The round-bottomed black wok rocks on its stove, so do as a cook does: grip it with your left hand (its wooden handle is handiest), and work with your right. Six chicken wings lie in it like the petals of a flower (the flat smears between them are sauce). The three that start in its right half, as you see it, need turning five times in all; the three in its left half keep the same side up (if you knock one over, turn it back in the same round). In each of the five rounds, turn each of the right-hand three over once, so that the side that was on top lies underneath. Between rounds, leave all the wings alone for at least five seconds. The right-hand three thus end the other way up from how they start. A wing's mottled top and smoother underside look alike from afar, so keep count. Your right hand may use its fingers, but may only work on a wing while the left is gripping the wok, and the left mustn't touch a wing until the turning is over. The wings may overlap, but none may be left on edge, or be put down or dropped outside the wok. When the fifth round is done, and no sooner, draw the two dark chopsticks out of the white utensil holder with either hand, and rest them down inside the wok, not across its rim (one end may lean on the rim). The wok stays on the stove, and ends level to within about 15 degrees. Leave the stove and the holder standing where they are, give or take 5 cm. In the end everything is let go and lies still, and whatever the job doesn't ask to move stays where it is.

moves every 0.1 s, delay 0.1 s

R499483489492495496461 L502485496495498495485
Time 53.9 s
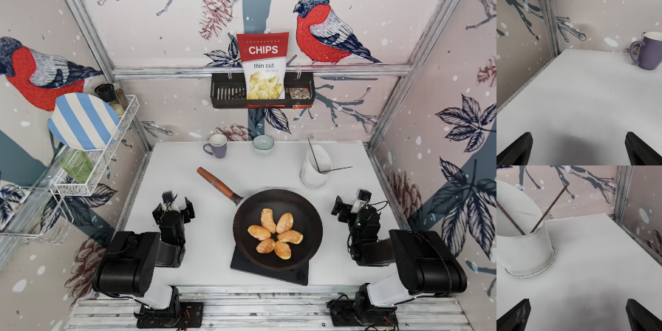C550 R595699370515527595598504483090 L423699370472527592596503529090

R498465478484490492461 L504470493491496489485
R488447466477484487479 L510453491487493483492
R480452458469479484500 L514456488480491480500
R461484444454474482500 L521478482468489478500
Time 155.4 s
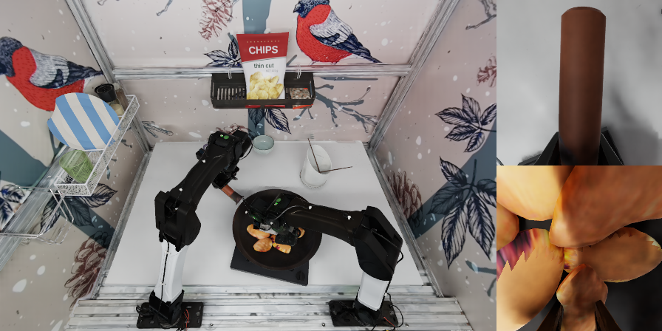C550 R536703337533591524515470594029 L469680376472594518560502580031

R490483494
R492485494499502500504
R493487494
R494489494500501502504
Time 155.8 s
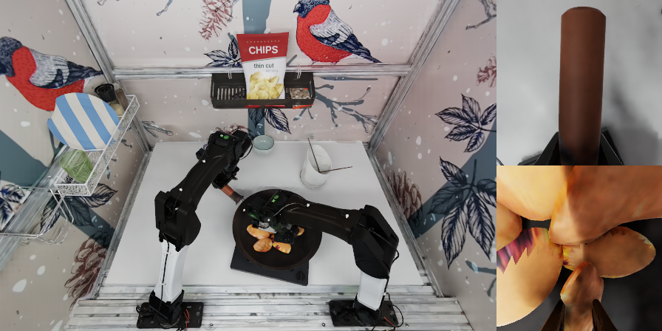C550 R535701337534591522516472595024 L469680376472594518560502580031

R494490494
R494490494500500501504
R494490494
R495492495500500501504
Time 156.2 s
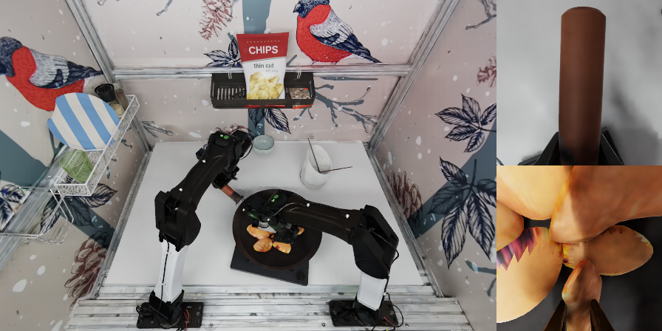C550 R535701336534591521517472594021 L469680376472594518560502580031

R497495496499500501504
R499497498
R500497499500500501504
R500498500
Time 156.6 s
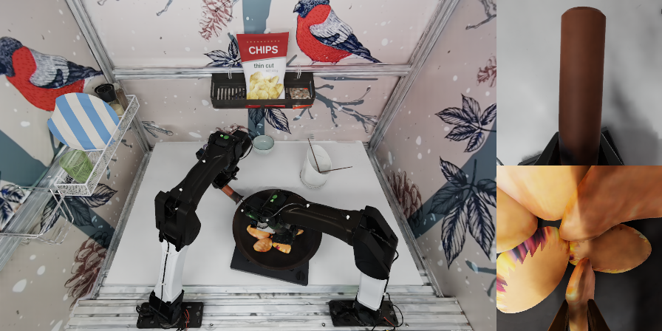C550 R534699335534592521517473595015 L469680376472594518560502580031

R500498501501500500504
hold
hold
hold
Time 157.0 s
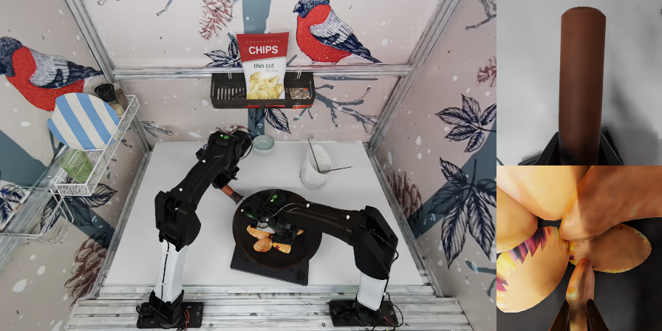C550 R534699335534592521517473595014 L469680376472594518560502580031

hold
R499496500493504505500
R497494499485507510500
R496491498476511515500
R497493497469513516500
R500499492464513516500
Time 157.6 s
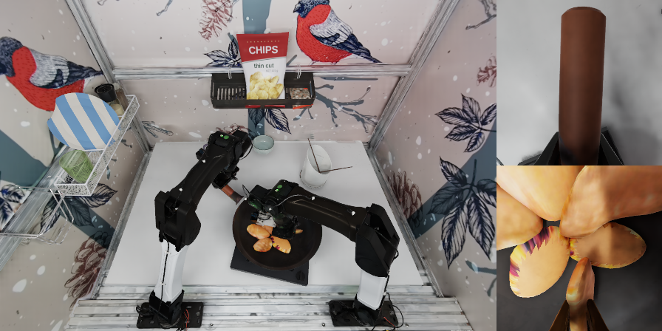C550 R533695336524597507528487595014 L469680376472594518560502580031

R501504486461512517500
R503506483462511516500
R502506483464510516500
R498504487474506513500
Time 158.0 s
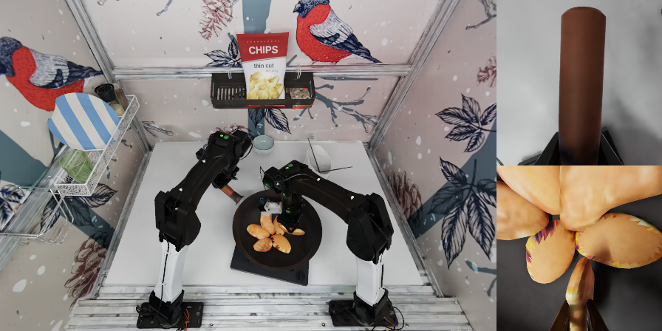C550 R535695335508596472542522588014 L469680376472594518560502580031

R495502489484502509500
R495499492491499506500
R496499494494499504500
R497500495495499503500
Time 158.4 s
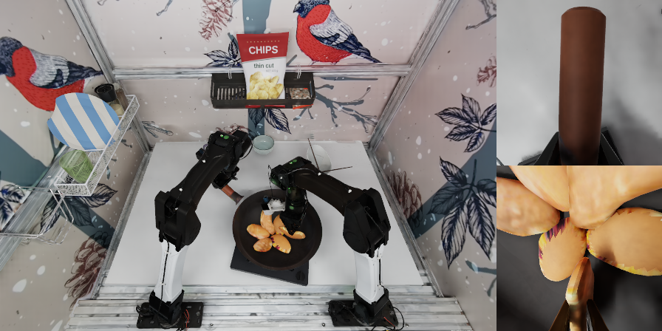C550 R535696334500591459544537581014 L469680376472594518560502580031

R498501496496499502500
R500501497496499501500
R501501498497499500500
R502500498
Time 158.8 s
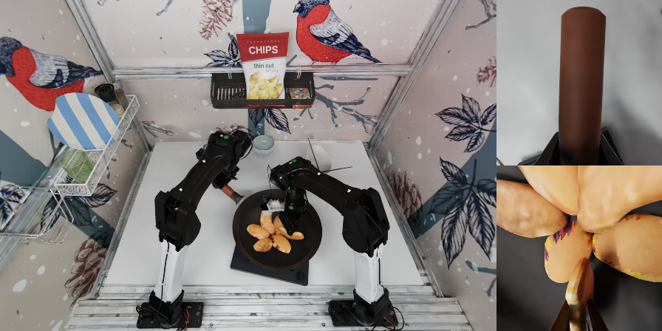C550 R534696333498590457542540581014 L469680376472594518560502580031

R502499497
R503499497
R503499497
R503499497
R503499497
R506505496
R509511496
R510512498
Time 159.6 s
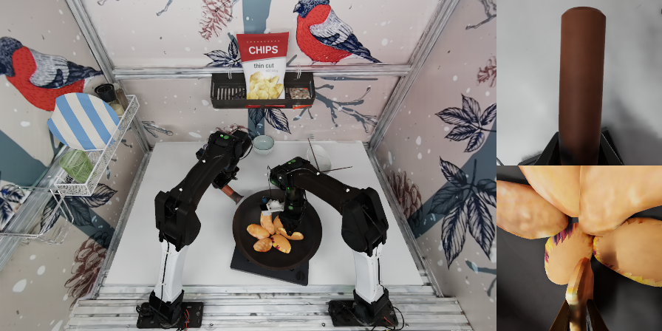C550 R533696333497590456542541581014 L469680376472594518560502580031

R508509505
R509510508
R510511511
R508509509502499498514
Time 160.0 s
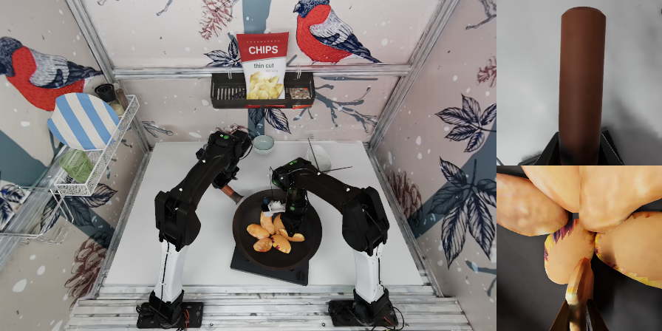C550 R534697332496588453542544579014 L469680376472594518560502580031

R505506506503499498513
R498494509507497497518
R491482513511495498510
R492473512520497506514
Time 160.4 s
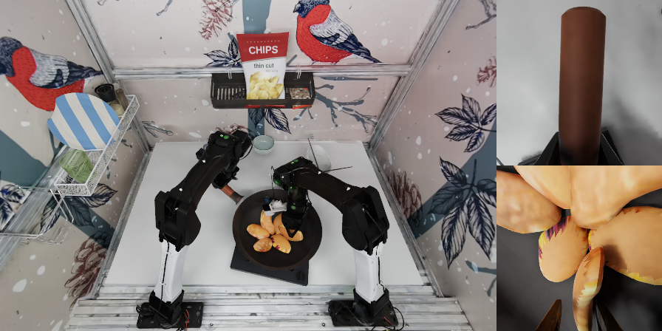C550 R535697334496589455541542581033 L469680376472594518560502580031

R497471503524499512509
R505471493531501518505
R500468500542502527500
R495475505546502530500
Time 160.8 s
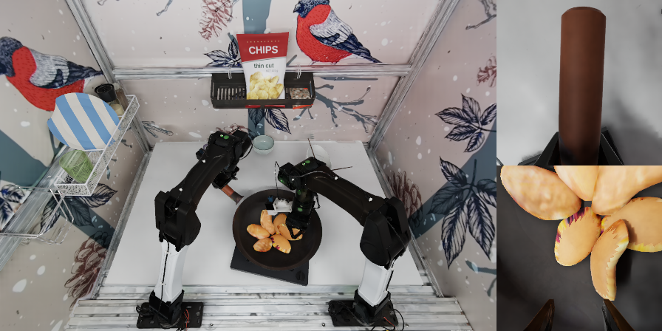C550 R538688329489595470536532588044 L469680376472594518560502580031

R490482509547502530500
R484490519536502522500
R480492528526503515500
R477491535518503511500
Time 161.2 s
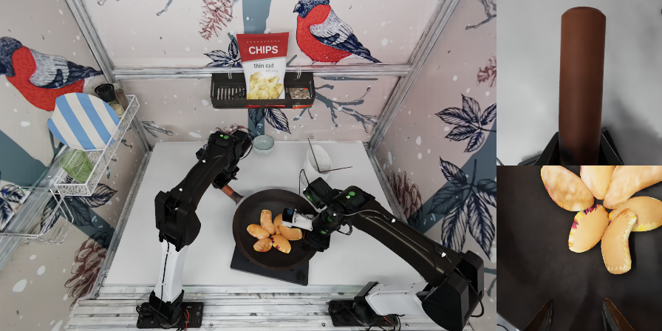C550 R542684321470595499531511594044 L469680376472594518560502580031

R480494530514503508500
R483495525512503507500
R485494523512503507500
R486494521511502506500
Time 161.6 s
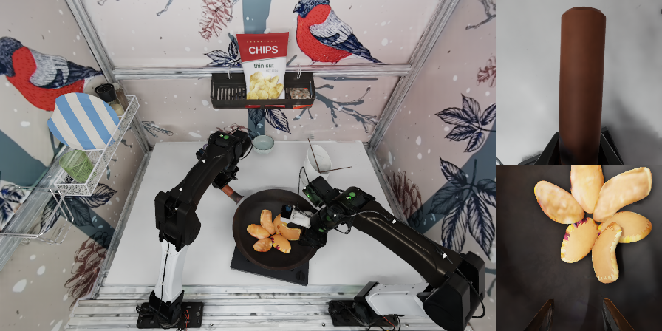C550 R540684325467594504532507595044 L469680376472594518560502580031

R488494518509501506500
R490494515508501505500
R492495511506500504500
R494496508505500503500
